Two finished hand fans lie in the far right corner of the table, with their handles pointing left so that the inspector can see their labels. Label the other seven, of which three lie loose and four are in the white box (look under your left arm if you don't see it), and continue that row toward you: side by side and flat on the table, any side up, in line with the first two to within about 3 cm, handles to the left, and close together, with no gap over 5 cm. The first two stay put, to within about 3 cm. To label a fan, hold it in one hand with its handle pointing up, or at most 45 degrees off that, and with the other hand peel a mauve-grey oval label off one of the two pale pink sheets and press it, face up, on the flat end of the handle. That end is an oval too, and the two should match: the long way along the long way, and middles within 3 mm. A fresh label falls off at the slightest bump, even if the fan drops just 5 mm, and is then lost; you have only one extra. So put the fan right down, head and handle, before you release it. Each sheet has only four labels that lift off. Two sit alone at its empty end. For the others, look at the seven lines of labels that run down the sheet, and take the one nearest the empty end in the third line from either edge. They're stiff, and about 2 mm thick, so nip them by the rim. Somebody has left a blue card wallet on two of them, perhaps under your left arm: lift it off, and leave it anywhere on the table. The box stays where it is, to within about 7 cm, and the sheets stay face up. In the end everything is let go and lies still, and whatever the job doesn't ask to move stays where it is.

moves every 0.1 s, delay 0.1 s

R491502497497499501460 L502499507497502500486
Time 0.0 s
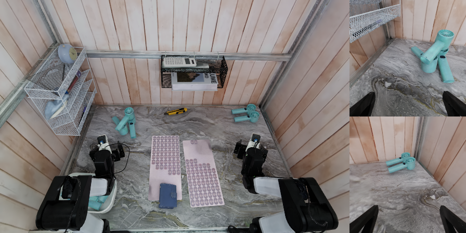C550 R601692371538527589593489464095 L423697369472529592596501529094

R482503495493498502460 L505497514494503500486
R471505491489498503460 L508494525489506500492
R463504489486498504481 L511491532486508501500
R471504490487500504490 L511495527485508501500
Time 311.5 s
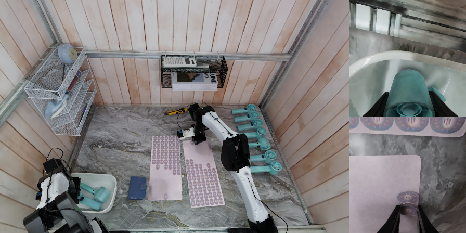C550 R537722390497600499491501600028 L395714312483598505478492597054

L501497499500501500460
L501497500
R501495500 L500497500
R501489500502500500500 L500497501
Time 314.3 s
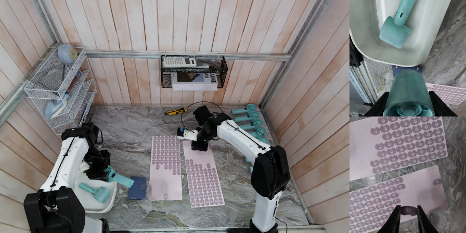C550 R528693363471595511521495598028 L437687327521597489490513599054

R488456486506506512500 L542502505490498485490
R488456485506507512500 L544502507490498484490
R488455480506507513500 L551502511489499482490
R489458484506506512500 L542503506490498485490
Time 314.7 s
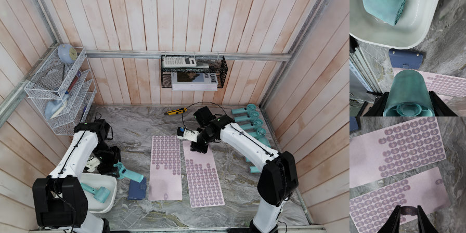C550 R526687359467593514527495596028 L448688332531594484494519598054

R489456485506506512500 L542502506490498484490
R489456485506507513500 L545501508490498484490
R488456480505507513500 L552502512489499482490
R490459483505506512500 L544503507490498484490
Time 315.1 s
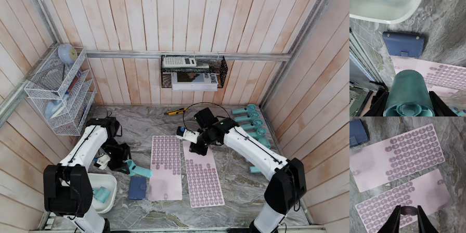C550 R524682355462591518532495595028 L458689335540589478498525597054

R490457484506506512500 L543503507490498484490
R491458484506507513500 L545502508489498483490
R490456480506508513500 L552503512489499482490
R492459485506506512500 L544503507489498484490
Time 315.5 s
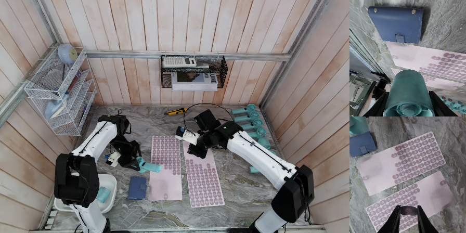C550 R521676350458588521536496593028 L469691340549583473503529596054

R493459487507507511500 L543503507489498484490
R494461487506508511500 L545503508489498483490
R493461484506508511500 L552505512488499481490
R495464488506506510500 L543505505488499484490
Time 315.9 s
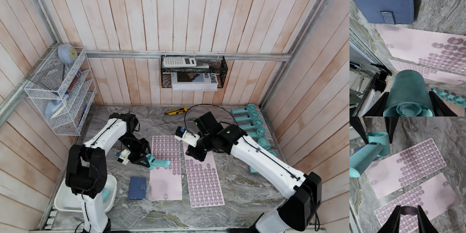C550 R519671345454586523541497591028 L479693344558576469509532594054

R496466489506507510500 L539505504488498485490
R497470490505507509500 L535503504489497486490
R496471489505507508500 L536503506489498486490
R496470491505506508500 L534505503489498487490
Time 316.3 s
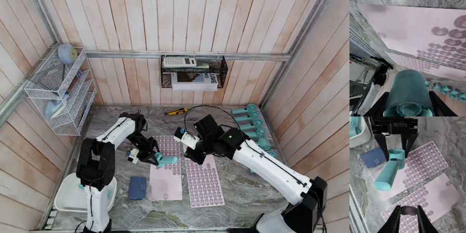C550 R517669342452584525544498590028 L488695348564568465513535593054

R498475495505506507500 L530504500489498488490
R499480498505505506500 L526503499489498489490
R500483499504504505500 L524501500490498490490
R499484499504503505500 L523501499490498491490
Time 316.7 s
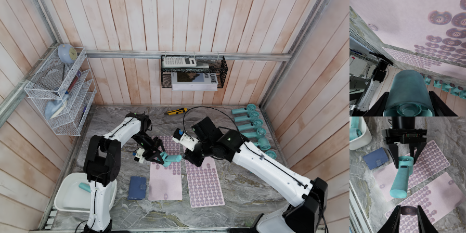C550 R516669340453585526547500588028 L494697350568563462517537592054

R499482500504502505500 L520501496490498492490
R498485500504502505500 L516500495491498493490
R498488500503502504500 L514499495491497493490
R497491500503501503500 L512499495491497494490
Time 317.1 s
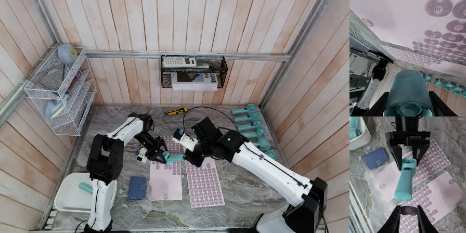C550 R516669340453585526548500588028 L497698351569561461518537591054

R497490501503501503500 L512500495491497494490
R497488501503501504500 L511500494491498494490
R498486500504501504500 L510500494492498495490
R498484500504501505500 L508499495494498496490
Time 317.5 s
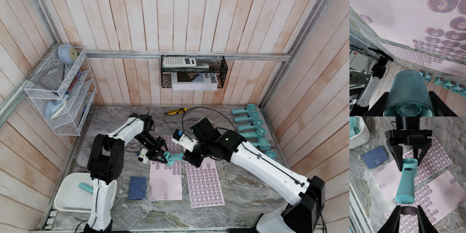C550 R516671340454586524548500588028 L498698350571558460518539590054

R498484500504501505500 L504497496496499497490
R498484500504501505500 L502497497497499498490
R498484500504501504500 L499499498
R499485499504501504500 L498501498
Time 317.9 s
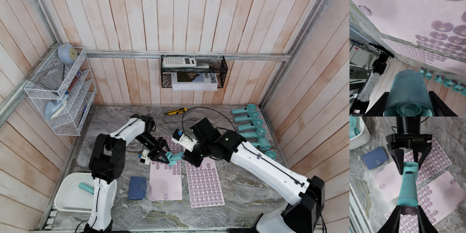C550 R515670340454585525548500588028 L500697350574554460518542589054

R500487499503501503500 L498502498
R501491500502501502500 L498502498
R501497501 L498502498
L498502499
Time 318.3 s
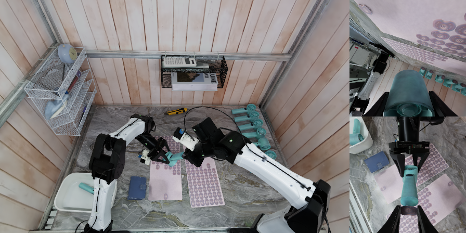C550 R515667340451582528549499587028 L500697350574554459518542589054

L498502499
hold
hold
hold
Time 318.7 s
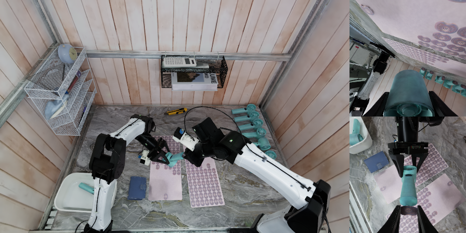C550 R515667340451583528549499587028 L500698349573554458518543588054

hold
R498504501
R496506502499500499500
R495508503498500498500
R494509503
R494506503
R496502501
R497499501
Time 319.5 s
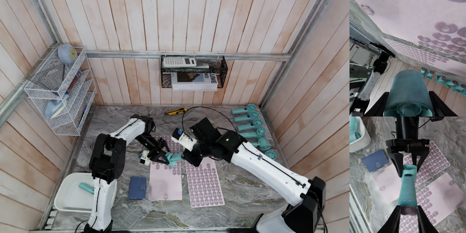C550 R514669341453584527549500587028 L500698349573554458518543588054

R497499501
R497499501
R497499501
R497499501
R498500501
hold
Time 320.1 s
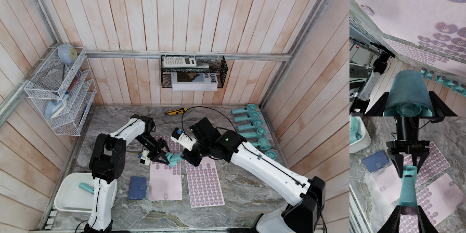C550 R514669341453584527549500587028 L500698349573554458518543588054

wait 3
R498503500500499499500
R497505500
R498505500
R499503500
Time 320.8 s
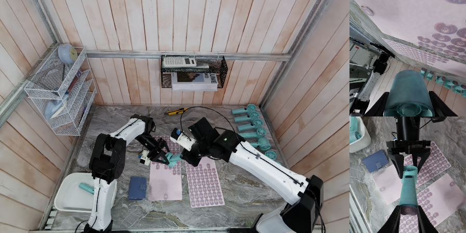C550 R513670341453584526549500587028 L500698349573554458518543588054

hold
hold
hold
hold
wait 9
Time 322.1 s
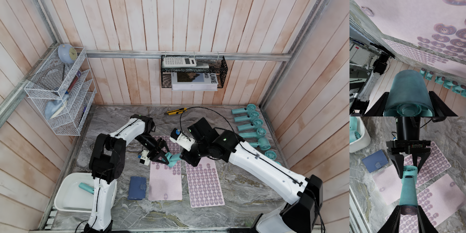C550 R513670341453584527549500587028 L500698349573554459518543588054

R501502499
hold
hold
L502498500
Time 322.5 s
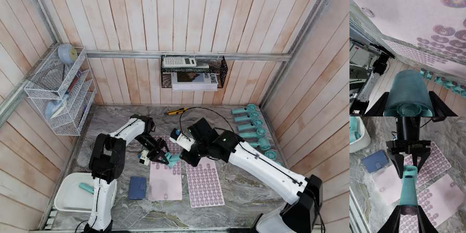C550 R513670341453584527548499587028 L499698349573555459518543588054

L502498500
L502498500
L502498500
L502498500
L501498500
L501498500
R501501500499500499525 L501498500
R501500499499500500525 L501498500
R501500500499500500514
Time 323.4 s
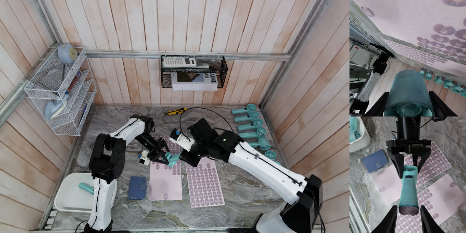C550 R513670341453584527548499588044 L500698349573554459518543588054

hold
R503496499
R504493497500500501500
R505490496501500502500
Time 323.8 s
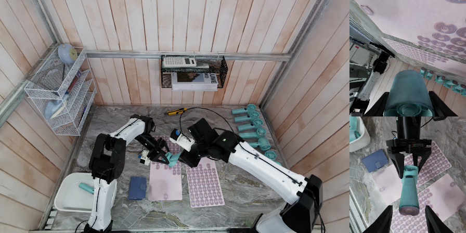C550 R513671341453585526548499588052 L500698349574554459518543588054

R505487496502500503500
R504487496502500503500
R503488497502500503500
R502490498
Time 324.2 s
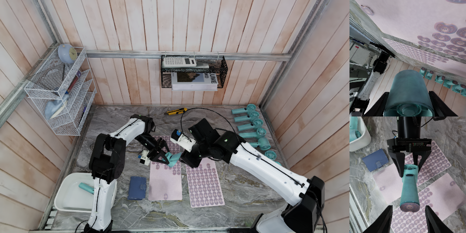C550 R514670340453584527548499588052 L500698349574554459518543588054

R502492498
R502492498
R502492498
R501492498
R501495499
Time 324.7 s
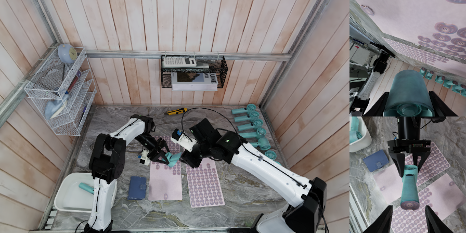C550 R514668340452583527548499588052 L500698349574554459518543588054

R500498499
hold
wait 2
R503496499500500501500
R505492498501501502500
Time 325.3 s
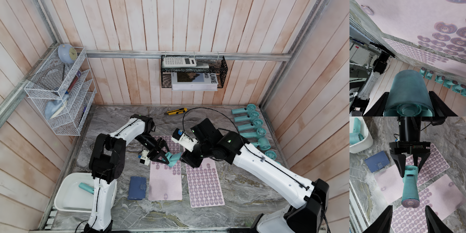C550 R514667339451583528548499588052 L500698349574554459518543588054

R510487496502502503500 L503500500503501499490
R512482493503503504500 L506499501506501498490
R513488493499509504500 L512497501512502494490
R512495494494514504500 L516494502517503491490
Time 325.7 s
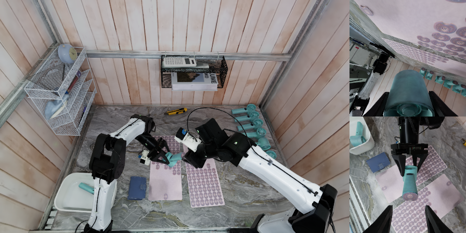C550 R517663338449580530549499587052 L500698349573554459519542589054

R512504496489519503500 L520490502522504488490
R513508497486522502500 L524486506526504486490
R514508498486524502500 L527485508527504484490
R515506498486525503500 L528484509528504482490
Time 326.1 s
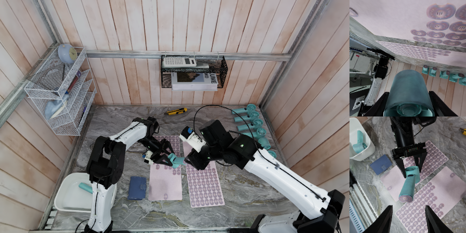C550 R519663335449581529561509579052 L505698348575556465525525593054

R516506497486526503500 L529484510528505481490
R516505497486526503500 L529483511529505480490
R516506498487526503500 L530480512529505480490
R516507498487526502500 L530479511530505479490
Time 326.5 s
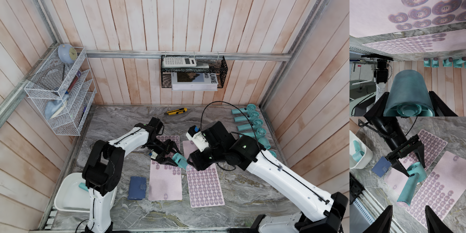C550 R523664333453583528576522561052 L512697348579555473531501595054

R515509498486526502500 L531477511530506479490
R514509499486525502500 L531475511531506479490
R514511499486525502500 L531474511531506478490
R513511499487524502500 L528473510531506479490
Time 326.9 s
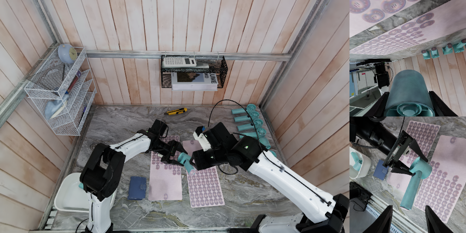C550 R526666332456586527586532539052 L519696349584550480535478591054

R510509499490519501500 L522473509526505482490
R508509500491517501500 L519472509524505483490
R507510501492516501500 L517473508522504484490
R507512501492516501500 L516474506520504485490
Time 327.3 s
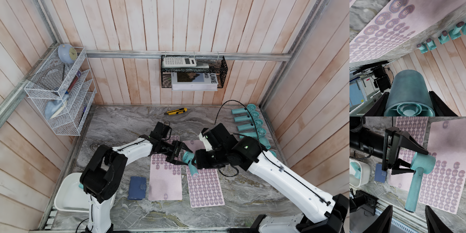C550 R528668331459588525591537520052 L524694350588544485535459584054

R506512501493515501500 L514476504518504487490
R505510502494514501500 L513475504517504488490
R503507503495512501500 L510477503515504489490
R502505504497511501500 L508480502513503490490
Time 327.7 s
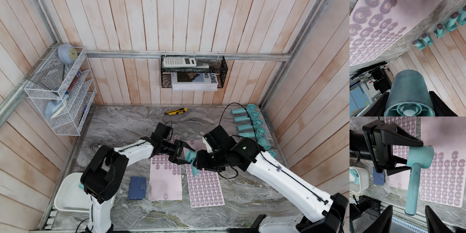C550 R530672330461590522592539505052 L527692351590541487534450580054

R502505504497509501500 L506481502511503491490
R501505504498507501500 L505482501510503492490
R501503505499505500500 L505482501510503492490
R500502505500503500500 L505482501510503492490
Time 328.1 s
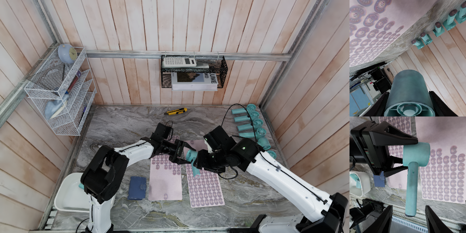C550 R531673330462590522592540496052 L528692351591540488533448579054

R500501504 L504483501510502493490
R500501504 L504484502509502494490
R499501504 L504487503507501495490
R500501504 L503492504505501497490
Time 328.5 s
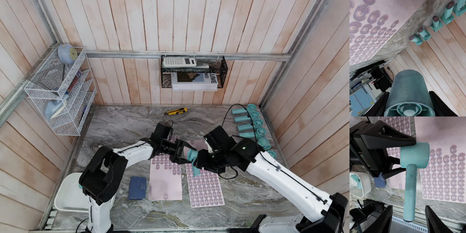C550 R531673330462590522592540495052 L528689351592536488532443575054

R500501504 L501498503503500498490
R500502503 L500501502
R500502502 L500502502
R500502501 L499503501
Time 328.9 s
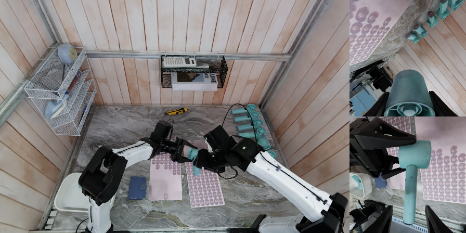C550 R531673331461589523591541495052 L529687351593534489531438572054

R500502501 L499503500
L499503500
L499503500
L499503500
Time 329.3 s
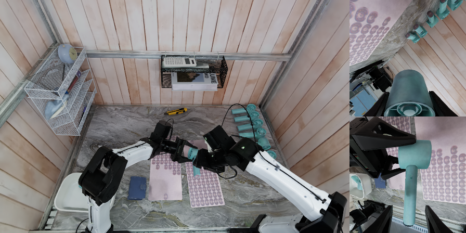C550 R530673331462590522591540494052 L529687351593534489531438572054

L499503500
L500502501
L500502501
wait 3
R497508503498500499500
R495516505497501498500
R495516505497501498500
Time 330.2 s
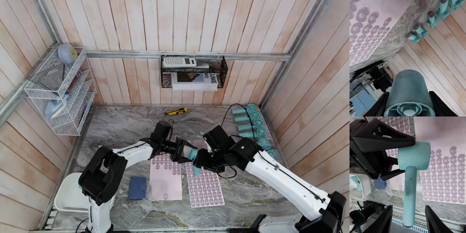C550 R530674332463590522592539494052 L529687351593534489531438572054

R495517505497501498500
R496514504497501498500
R496514504497500498500
R497512502497500498500
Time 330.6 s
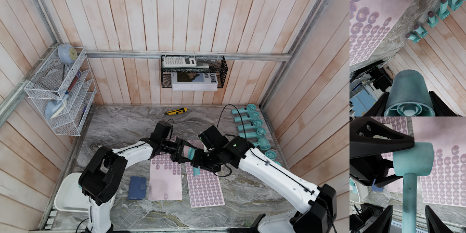C550 R529679333465592519593537492052 L529687351593534489531439573054

R498510501
R498509501498500499500
R498508500
R498510500497500498500
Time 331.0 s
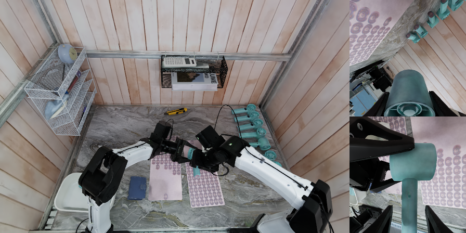C550 R528682334467592518593535491052 L529687351593534489531439573054

R498510499497500498500
R498509500
R499506499
R500503499
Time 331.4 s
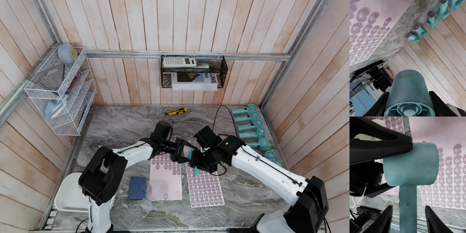C550 R527684335468593516594534490052 L529687351593534489531439573054

R500502499
R501502499
R501502498499500499460
R501502498499500499460
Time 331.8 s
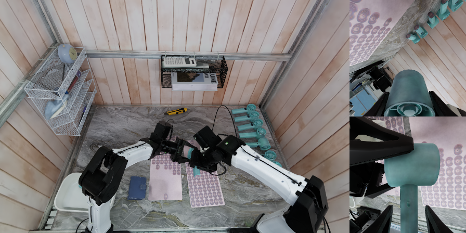C550 R527684335468593516594534490043 L529687351593534489531439573054

R501502498499500499467
R500502499499500500479
R500502499499500500479
R500502499499500500479
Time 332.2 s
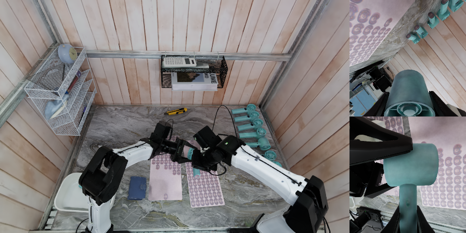C550 R527685335468593516594533490022 L529688351593534489531439573054

R500502499
R500502499
R500502499
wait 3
L500498500
L500498500
L500498500
L500498501
L500498501
L500498501
L500498500
L500498500
L500498500
L500498501
L500498501
L501498500
L501498500
L501498500
L500498501
L500498501
L500498501
L501498500
L501498500
L500498500500500500528
L500498501500500500528
L500498500500500500525
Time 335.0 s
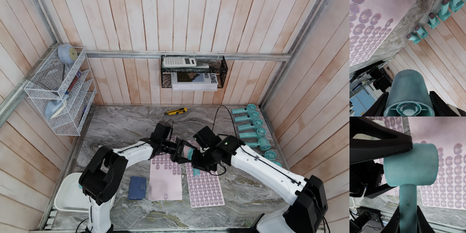C550 R528686335469594515594532489022 L529687352593534489531439573068

R498492502 L499503497
R498491501502499502490 L499504497
R498491501502499502490 L498504498
R498491501502500502490 L498503497
R498492501502499502490 L490501499500498501500
R498492501502499502490 L481497500500496500500
R498492502502500502490 L468493499500493501500
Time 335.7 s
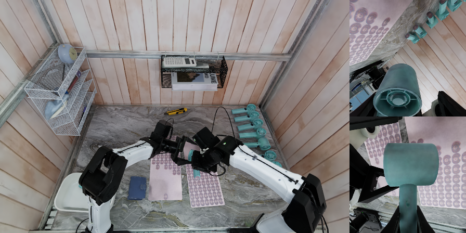C550 R528687334471595514594531489022 L529687352593534489531439573081

R497491503503500502490 L458490501501491502500
R497492504503500502490 L462491502501492502500
R503496503503502501490 L462499495500493507500
R509501501502505499490 L461510487497495513500
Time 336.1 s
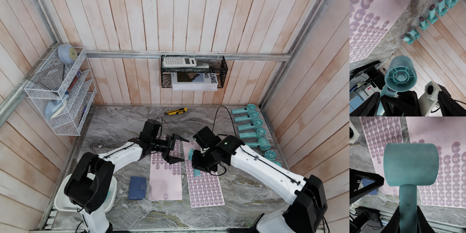C550 R528685334470594515594532489022 L518681353594534498524436573081

R512504501502506499490 L460516483495495515500
R522509500502511497490 L456519481495495518500
R530515500502515495490 L454523477494495521500
R531515502502516494490 L458525477494496520500
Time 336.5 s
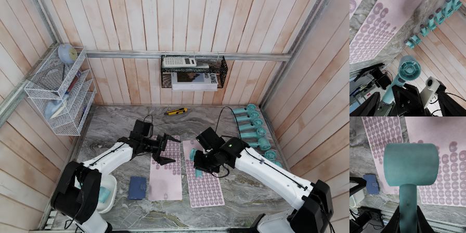C550 R530684333469593518593534486022 L507679350590543503526438574081

R535514503503519494490 L456526475493496521500
R538514504503521493490 L453526474493496522500
R537515503503520493490 L456525475493496521500
R539515504503521493490 L455523473493496521500
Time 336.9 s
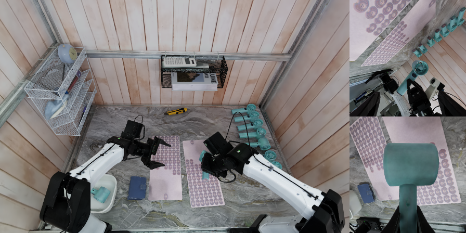C550 R540686332476594524591531473022 L496682346582556507532444576081

R541516503503522493490 L453524471492496522500
R539516503503520493490 L456523473492496521500
R540515502503521492490 L454523472492496521500
R541515502503522492490 L452523470491496522500
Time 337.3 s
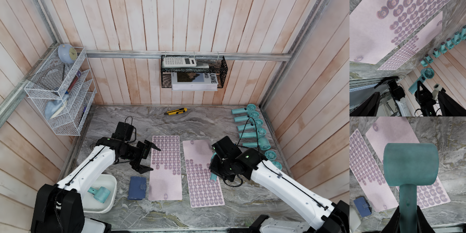C550 R550688332484594530586528457022 L484683342572569511536450579081

R539515502503520492490 L455522471491497520500
R541516501503521492490 L454521470491497521500
R543516501503522491490 L453522468491497522500
R540515501502520491490 L456521469491497520500
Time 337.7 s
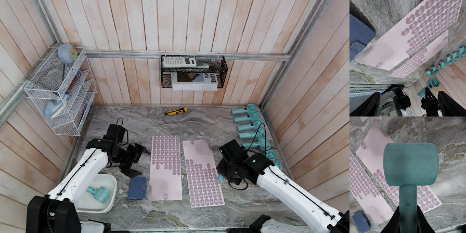C550 R560690331493594535578527444022 L473685338560579514539456581081

R542515501502521491490 L454520468490497521500
R544515500503522491490 L452519467490497522500
R542515498502520491490 L455519469490497520500
R543514498502520491490 L454518467490497521500
